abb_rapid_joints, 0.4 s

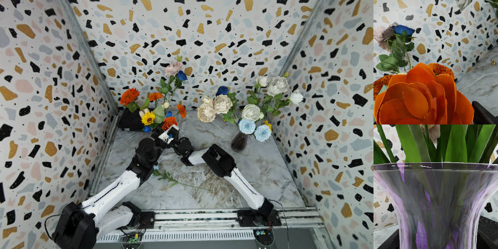R joints 48 153 96 76 -7 2, 431 202 148, 54 78 33, 82 -57 0, 75. L joints -32 61 37 27 -5 33, 332 121 317, 90 -43 5, -34 -76 -55, 73. Camera -130 61 881, 64 -2 -76, -2 -100 1
T_ROB_R: MoveAbsJ [48.2,152.8,95.9,76.3,-6.8,2.4], vmax, fine, tool0;
T_ROB_R: g_MoveTo 75.1;
T_ROB_L: MoveAbsJ [-32.0,61.0,36.9,26.7,-5.4,33.4], vmax, fine, tool0;
T_ROB_L: g_MoveTo 72.8;

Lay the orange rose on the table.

T_ROB_R: g_MoveTo 69.1;
T_ROB_L: MoveAbsJ [-32.0,61.1,38.0,28.2,-5.3,33.3], vmax, fine, tool0;
